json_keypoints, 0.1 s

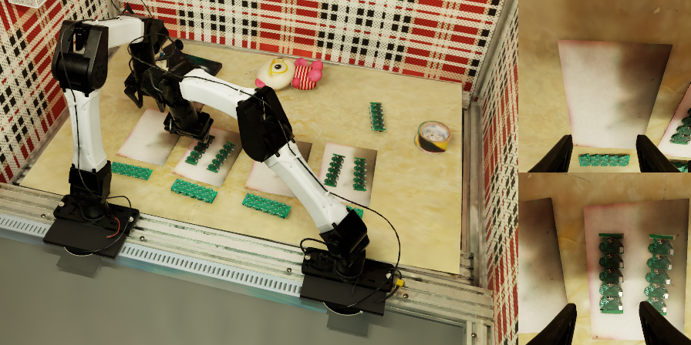R 266 147 74, 34 0 -94, -13 -99 -4, 58. L 333 290 90, -1 1 -100, 0 -100 -1, 58. Camera -705 -290 1068, 66 18 -73, 26 -97 0
{"right": {"points": [225.0, 147.3, 186.6, 271.3, 185.5, 75.6, 261.2, 108.3, 72.2]}, "left": {"points": [334.3, 289.4, 210.4, 332.7, 251.5, 90.0, 333.1, 329.5, 90.7]}}

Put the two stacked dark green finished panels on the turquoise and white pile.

{"right": {"points": [221.4, 150.6, 170.6, 269.2, 180.6, 57.8, 257.8, 103.1, 59.5]}, "left": {"points": [334.1, 289.3, 210.5, 332.7, 251.7, 90.1, 333.0, 329.3, 90.9]}}
